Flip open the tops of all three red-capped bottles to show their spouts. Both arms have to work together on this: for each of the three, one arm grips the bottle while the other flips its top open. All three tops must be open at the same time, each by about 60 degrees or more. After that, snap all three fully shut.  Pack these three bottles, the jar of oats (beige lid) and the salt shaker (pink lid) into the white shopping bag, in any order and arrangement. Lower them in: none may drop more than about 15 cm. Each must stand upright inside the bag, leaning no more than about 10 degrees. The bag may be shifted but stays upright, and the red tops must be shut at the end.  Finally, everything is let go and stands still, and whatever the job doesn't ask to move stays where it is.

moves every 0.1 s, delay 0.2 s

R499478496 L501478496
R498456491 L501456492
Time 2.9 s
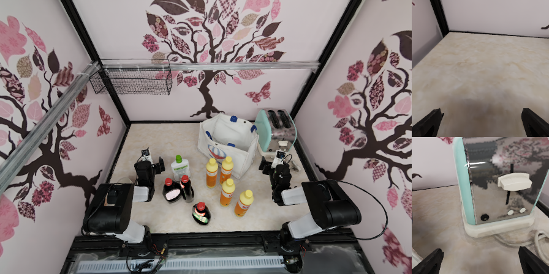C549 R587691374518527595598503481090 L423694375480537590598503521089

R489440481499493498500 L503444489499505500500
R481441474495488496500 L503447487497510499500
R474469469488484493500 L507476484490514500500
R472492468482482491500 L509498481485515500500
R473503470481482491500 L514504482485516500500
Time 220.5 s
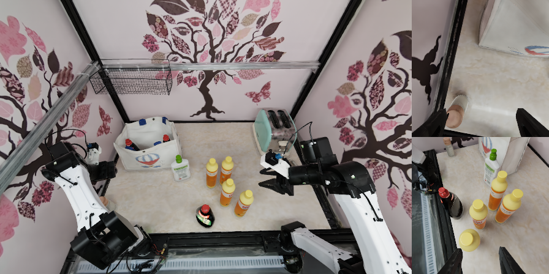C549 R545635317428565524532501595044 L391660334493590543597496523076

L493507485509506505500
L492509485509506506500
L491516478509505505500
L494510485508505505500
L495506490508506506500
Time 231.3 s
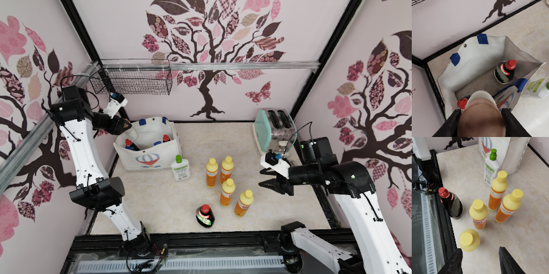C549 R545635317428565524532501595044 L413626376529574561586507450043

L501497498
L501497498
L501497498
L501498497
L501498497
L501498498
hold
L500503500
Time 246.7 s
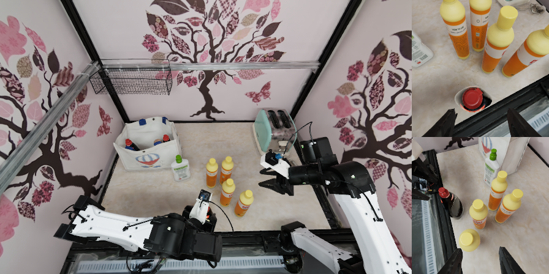C549 R545635317428565524532501595044 L497659296534570563590495458057

L491501507505498506500
L492501507505498506500
L492501506505499506500
L493500506505499504500
L495500504503499503500
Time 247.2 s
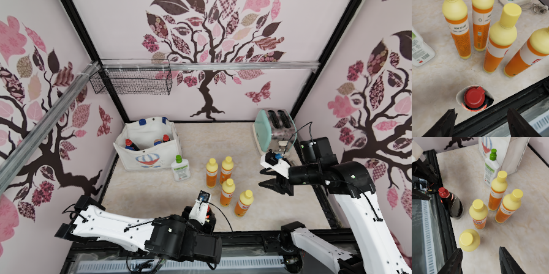C549 R545635317428565524532501595044 L497660296532569565591497459057

L497500503
L498501501
hold
hold
hold
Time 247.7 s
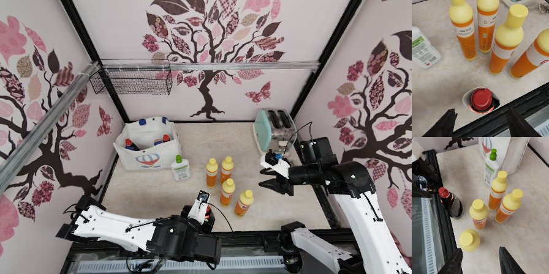C549 R545635317428565524532501595044 L495660298529568567591501460057

L504509505
L506516509
L506516509
L509513508
L510510505499502497500
L510510505499502497500
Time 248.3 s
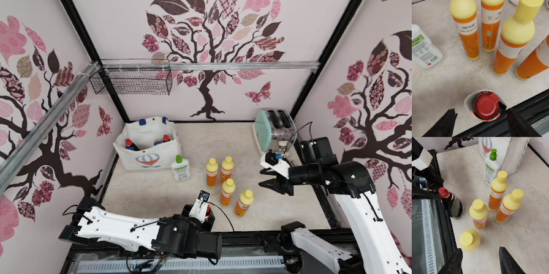C549 R545635317428565524532501595044 L495664300526568569592504461057

L509508503498502497500
L508506502498502497500
L508506501498502497500
L507507501498502497500
L506508502497502497500
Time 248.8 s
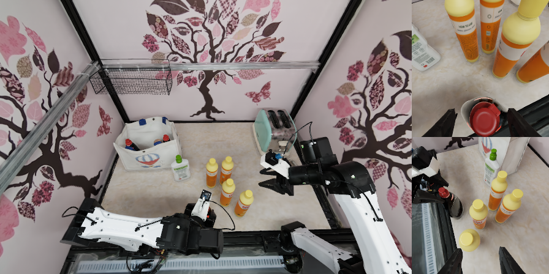C549 R545635317428565524532501595044 L496668303527567569592504461057

L506507502497502497500
L506503500497502497500
L506500498497502497500
L506499497497502497500
L505499497497502497500
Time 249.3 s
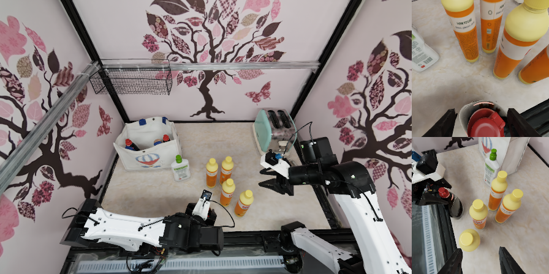C549 R545635317428565524532501595044 L497671304526567570592504461057

L504499497497502497500
L504499497497502498500
L503499498497502498500
L502499499
hold
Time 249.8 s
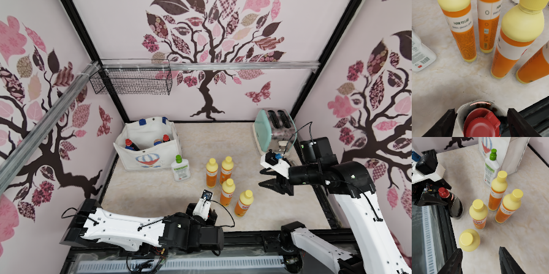C549 R545635317428565524532501595044 L498671304528567568592502460057

hold
hold
L500500500501500500460
L500500501501499500460
L500500500500499500460
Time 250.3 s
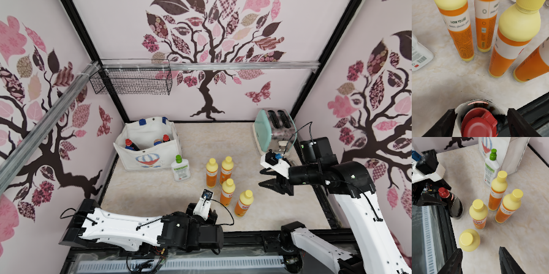C549 R545635317428565524532501595044 L498671303530568567591501459049

L500501500500499500468
L500501500500499500468
L500501500500500500468
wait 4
L500491500
L500482500
L496465506500499500490
L494448513501498500490
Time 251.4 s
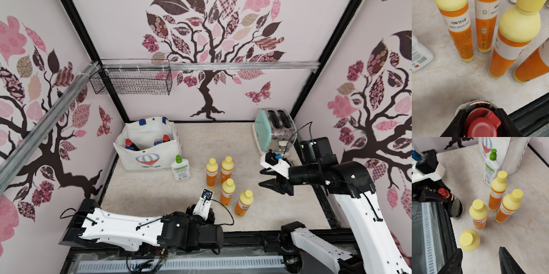C549 R545635317428565524532501595044 L498671303530568567591501459033

L489434526503496497490
L484428534505495497490
L477431539506496498490
L472432539506497499490
L470432538506497498490
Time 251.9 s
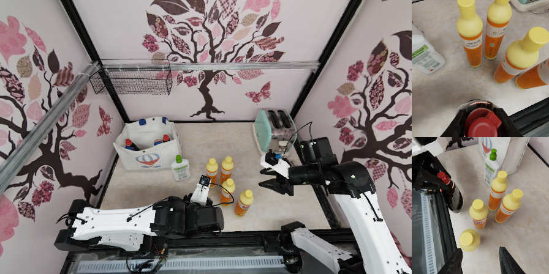C549 R545635317428565524532501595044 L495656310524571566593501465033

L470431537507498497490
L470432537507498497490
L470435537508499497490
L471437538508499498490
L472440538508499498490
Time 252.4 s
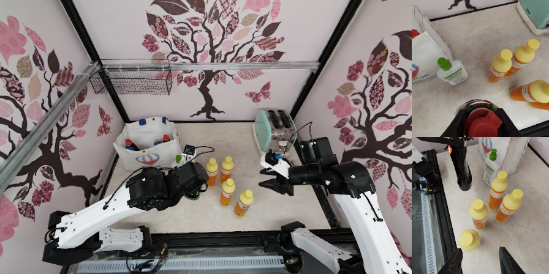C549 R545635317428565524532501595044 L482636326517570569597502474032

L473442539509500498490
L472442539510500497490
L470443539511501496490
L470442540512501496490
L474448537513502496490
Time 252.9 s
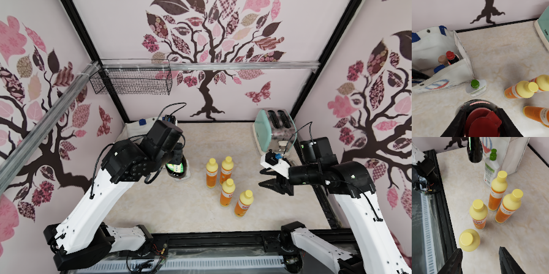C549 R545635317428565524532501595044 L467620342509569572599503485032

L478453534513503497490
L482457530513504497490
L481459531514504497490
L480459532515504496490
L479460533516503497490
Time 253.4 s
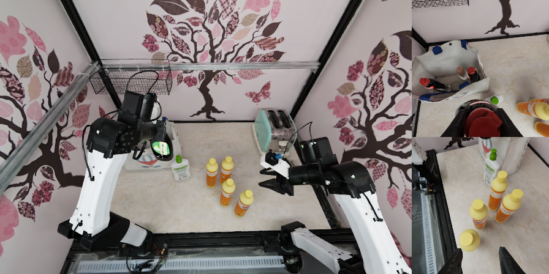C549 R545635317428565524532501595044 L453611357504568573600503492032

L479462535517503497490
L480466536517504497490
L481467535517504498490
L490462530519505498490
L494461527520505499490
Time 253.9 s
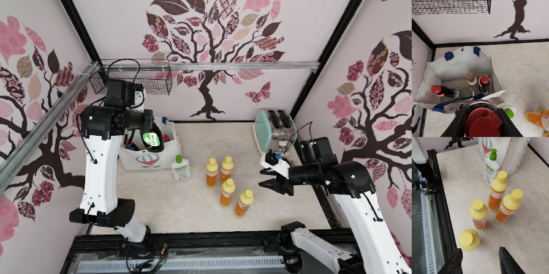C549 R545635317428565524532501595044 L440611367502570571600501496032

L497461524520506499490
L495462523520505499490
L494464524519504499490
L496464523519504500490
L498464522519504500490
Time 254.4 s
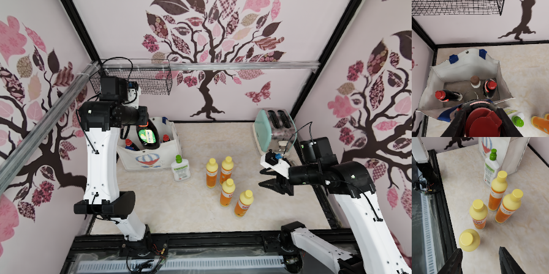C549 R545635317428565524532501595044 L435613373502571571600500496032

L499464520519504500490
L498466520518503500490
L497467520518503500490
L498468521517503501470
L499469519516503501471
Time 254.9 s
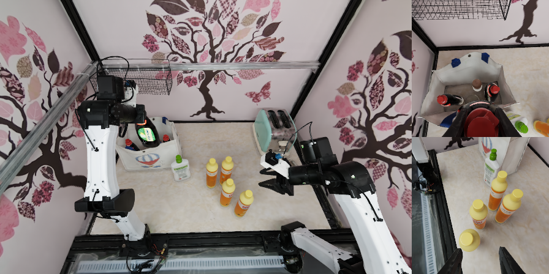C549 R545635317428565524532501595044 L432613376503569572600500496030

L501469517516504501471
L501469514516504501490
L501469513515503501490
L502469513515503501490
L502469512515503501490
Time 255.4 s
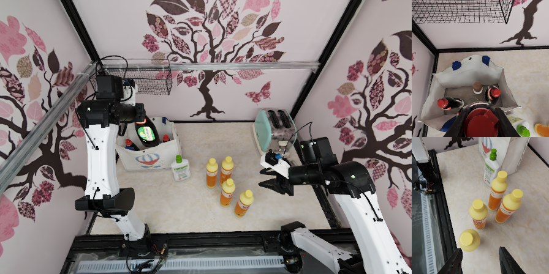C549 R545635317428565524532501595044 L431613378503568573600499496028

L502469511515503501490
L501470511514502500490
L501472509513501500490
L501477507511501500490
L501486506507500500490
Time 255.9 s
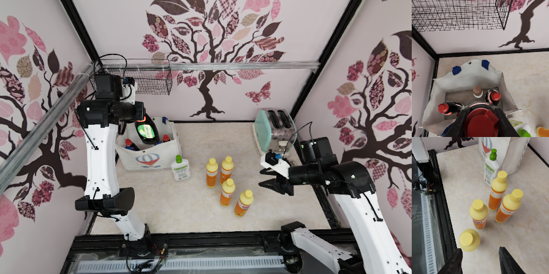C549 R545635317428565524532501595044 L431610380504564576600500494028

L501492503504500500490
L500496500
L500497499
L500499498
L500499498
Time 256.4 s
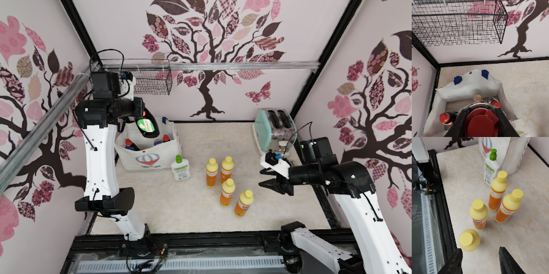C549 R545635317428565524532501595044 L432606382505558581600501493028

L500499498
L500500498
L500500498
L500500498
L500499498
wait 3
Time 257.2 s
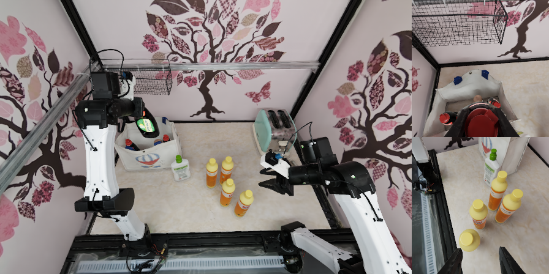C549 R545635317428565524532501595044 L432605382505558581600501493027

hold
L493510508499500500490
L485519517498500500490
L481525523
L478528528498501500490
L479529530499503501490
L483526529499504500490
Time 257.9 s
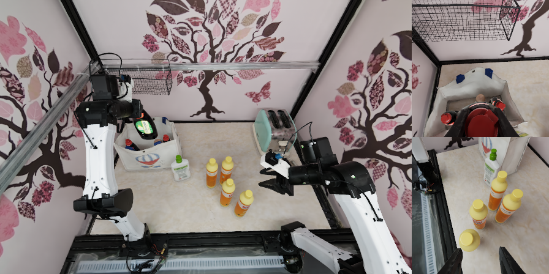C549 R545635317428565524532501595044 L427611385504561580600500496027

L482531531499504500490
L482537532498504500490
L482539530497504500490
L480542527496504500490
L478542525496504500490
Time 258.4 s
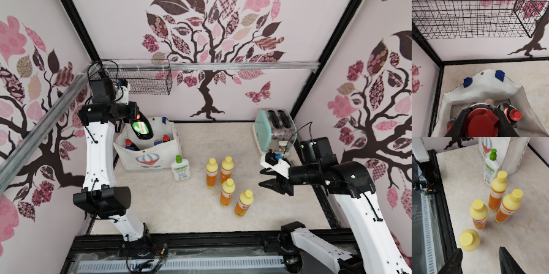C549 R545635317428565524532501595044 L419620392503561579600500495027

L481538520497504500490
L485540515497504500490
L490542512497504499490
L496545509498504499490
L499542505499503499490
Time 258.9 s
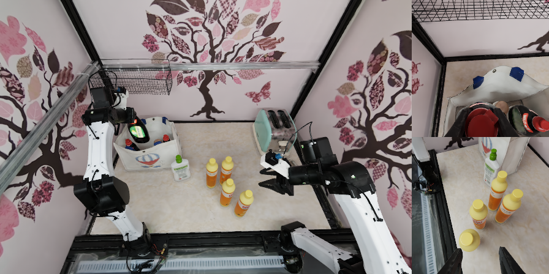C549 R545635317428565524532501595044 L411634398503564577600501495027

L501536503502503500490
L502524502504503500490
L502507503506503501490
L502501504507503501490
L502501503506503500490
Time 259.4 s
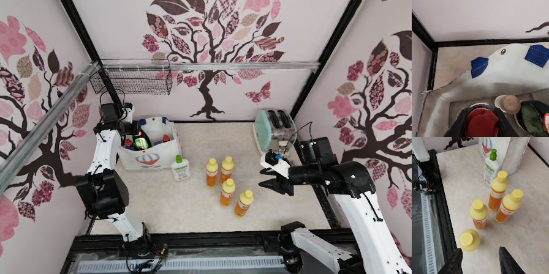C549 R545635317428565524532501595044 L409655398505569572600499495027

L503506501504503500490
L503508500502503499490
L503508499501503499490
L503503499501503499490
L503502499502502499490
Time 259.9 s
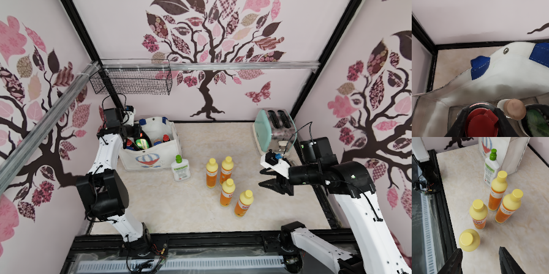C549 R545635317428565524532501595044 L409659400504566575600500494027

L503502499
L503505498
L503505498
L503502499
L503498499
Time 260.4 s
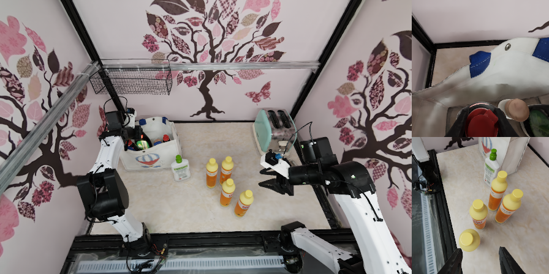C549 R545635317428565524532501595044 L409662400504566575600500494027

L502496499
L503496499
L503497498
L503497497
L503498497
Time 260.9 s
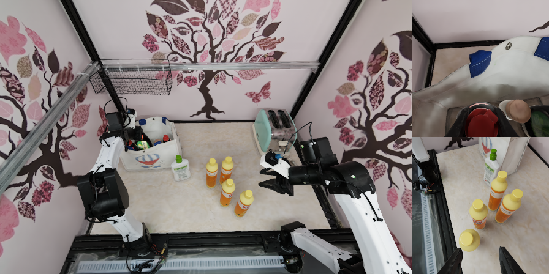C549 R545635317428565524532501595044 L409663400504565576600501494027

L502498498
L501500498
L500502498
L500502498
L500503498
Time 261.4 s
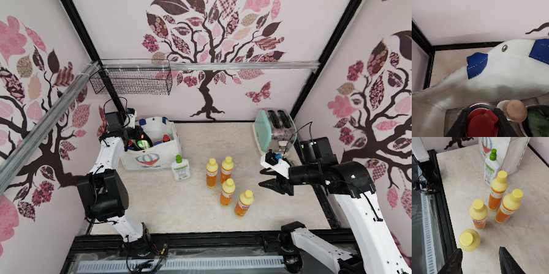C549 R545635317428565524532501595044 L410661400506564576600500492027

L500503498
L500503499
L500502499
hold
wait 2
L500500500500500500519
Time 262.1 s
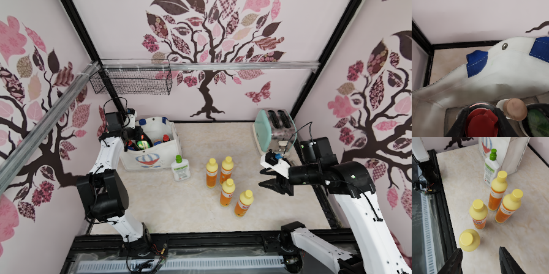C549 R545635317428565524532501595044 L410662399506565576600499492027

L500500500500500501519
L500500500500500500516
L499509499496500500500
L499521498493500499500
L499524498492499498500
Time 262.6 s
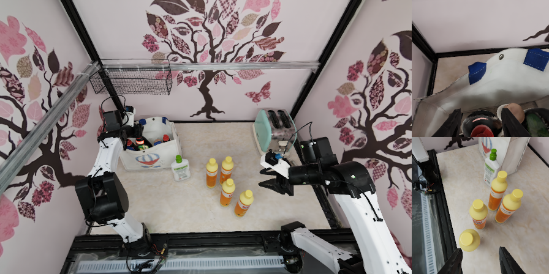C549 R545635317428565524532501595044 L410656400506560580600502491044

L499513497491499498500
L499499497492499498500
L499481498495499499500
L500470497
L509473485498499500500
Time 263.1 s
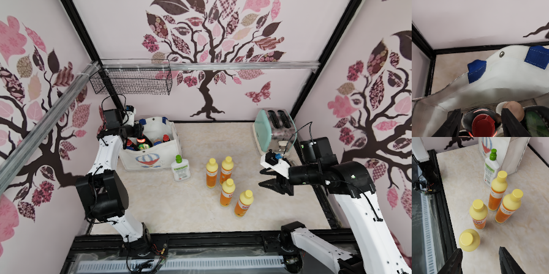C549 R545635317428565524532501595044 L410656400507563577600500491044

L517480473497500499500
L525487463497500498500
L527484460500499499500
L527486464
L517493477
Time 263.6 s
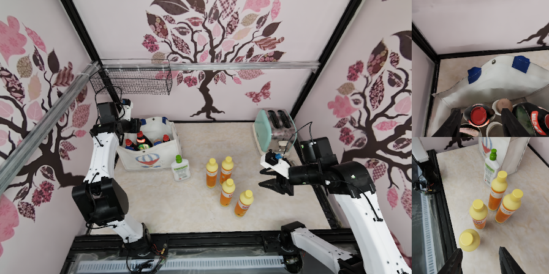C549 R545635317428565524532501595044 L413644395507561579600501491044

L511500483499498499500
L510506484498498499500
L512505483
L512498484
L510496486
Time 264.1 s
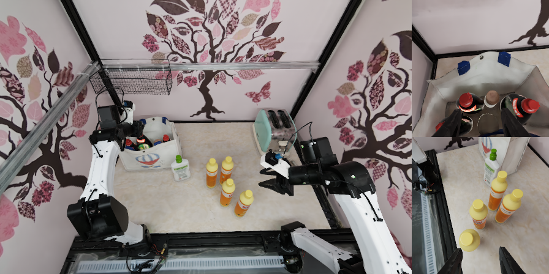C549 R545635317428565524532501595044 L419640387507560580600501490044

L508499486499499499500
L508503487
L508504487499499499500
L509503487
L507503490
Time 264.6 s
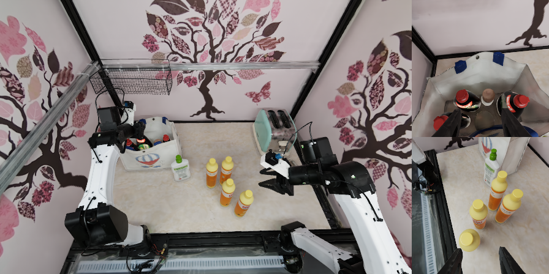C549 R545635317428565524532501595044 L422637383507558581599501490044

L505502493
L503504495
L503505495
L503505495
L503505495
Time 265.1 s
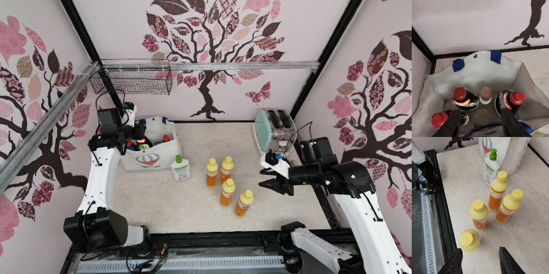C549 R545635317428565524532501595044 L423637382508558581599501490044

L503503496
L502501498
hold
hold
hold
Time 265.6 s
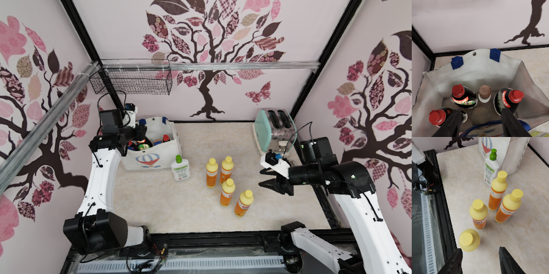C549 R545635317428565524532501595044 L424637381507558581600501491044

hold
hold
hold
hold
hold
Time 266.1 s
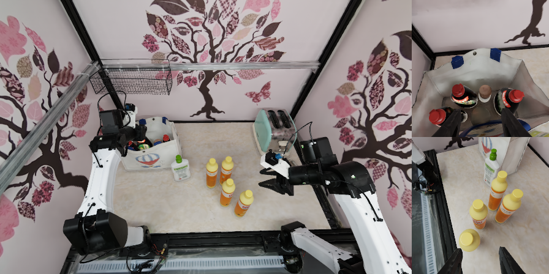C549 R545635317428565524532501595044 L424638381507559581600501491044

hold
hold
hold
hold
hold
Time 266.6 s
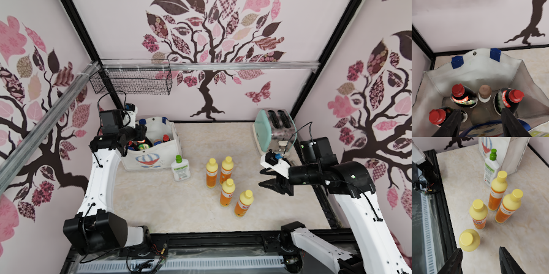C549 R545635317428565524532501595044 L424638381507559581600501491044

hold
hold
hold
hold
hold
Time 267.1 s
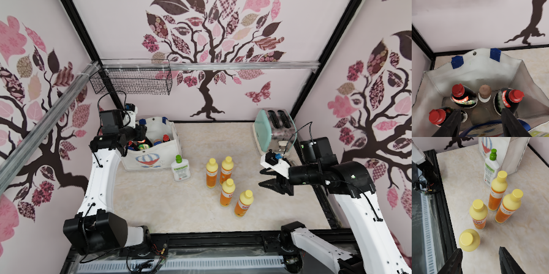C549 R545635317428565524532501595044 L424638381507559581600501491044

done
